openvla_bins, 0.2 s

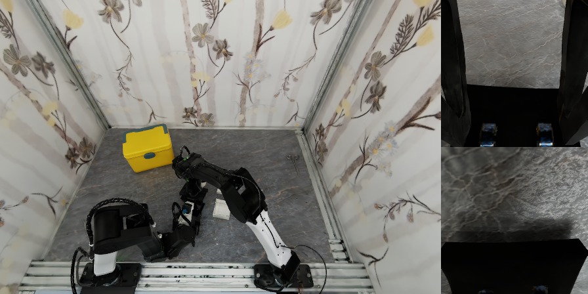R -113 248 889, -6 80 59, 95 23 -21, 46. L -119 286 895, 27 -41 87, 95 24 -18, 62. Camera 886, 1 -64 -77

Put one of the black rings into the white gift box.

124 126 127 128 128 128 123 128 128 128 128 128 128 157
